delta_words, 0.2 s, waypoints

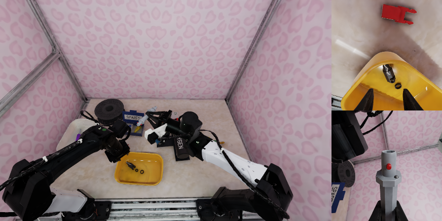R -58 475 391, -90 -6 44, 14 -98 15, 17. L -200 722 320, 12 99 9, 78 -14 61, 40. Camera 828, 2 75 66, 100 -3 0

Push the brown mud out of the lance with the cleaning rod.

R right 0 close 17 L left 52 up 27 away 45 tipaway 1 cw 15 open 1
